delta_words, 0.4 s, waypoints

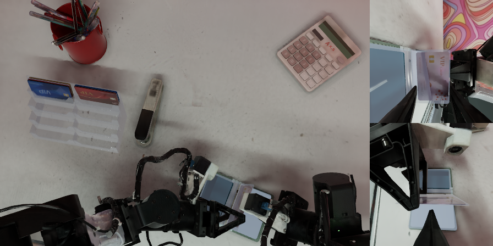R 130 774 3, -65 73 21, 36 6 93, 0. L 83 770 -3, 94 34 -1, 33 -94 -12, 55. Camera 817, -1 97 24, 100 1 0

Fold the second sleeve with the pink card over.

R right 5 down 1 away 11 tipaway 3 cw 1 tipright 1 L right 0 tipaway 0 close 3
